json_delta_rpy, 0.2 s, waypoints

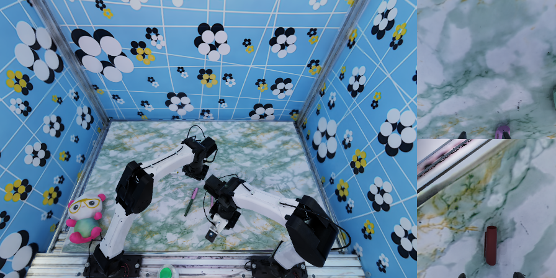R 138 -96 62, -17 14 -98, 54 84 2, 36. L 346 14 57, 7 5 -100, -36 -93 -7, 31. Camera -100 -45 895, 62 0 -78, 1 -100 0

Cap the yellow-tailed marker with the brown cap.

{"right": {"position": {"x": 2.3, "y": 1.8, "z": -12.2}, "rotation": {"roll": -1.7, "pitch": -0.7, "yaw": -1.0}, "grip": 0.39}, "left": {"position": {"x": 15.8, "y": 64.0, "z": 15.3}, "rotation": {"roll": 0.0, "pitch": 2.4, "yaw": -25.6}, "grip": 0.35}}
